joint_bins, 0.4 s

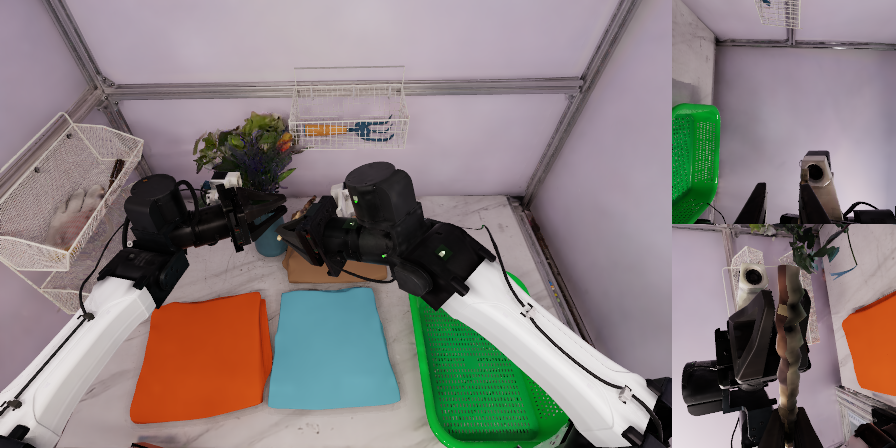R joints 46 91 103 -33 -18 83, 288 73 401, 39 85 -36, -15 -32 -93, 5. L joints -12 78 72 1 52 -87, 361 98 385, 44 -90 -6, 6 -4 100, 21. Camera -51 -23 807, 66 4 -75, 2 -100 -3

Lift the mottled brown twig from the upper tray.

111 113 115 94 114 99 0 153 130 161 65 130 176 57
